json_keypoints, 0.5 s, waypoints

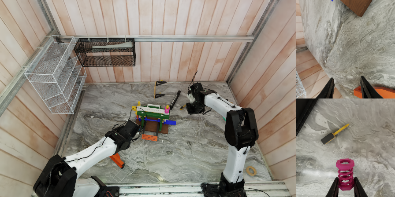R 438 -219 56, 27 4 -96, 14 -99 0, 24. L 279 215 93, 62 25 -74, -67 -32 -67, 43. Camera -123 71 887, 63 -2 -78, -2 -100 0
{"right": {"points": [405.8, -223.6, 171.2, 434.7, -197.2, 55.6, 440.8, -241.3, 55.6]}, "left": {"points": [204.4, 184.3, 181.8, 257.6, 204.8, 71.6, 299.9, 225.0, 113.8]}}

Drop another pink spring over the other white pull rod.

{"right": {"points": [405.7, -223.6, 171.1, 436.3, -209.4, 55.5, 439.0, -229.2, 55.5]}, "left": {"points": [213.3, 190.5, 235.7, 259.1, 179.4, 120.9, 303.2, 211.5, 152.8]}}
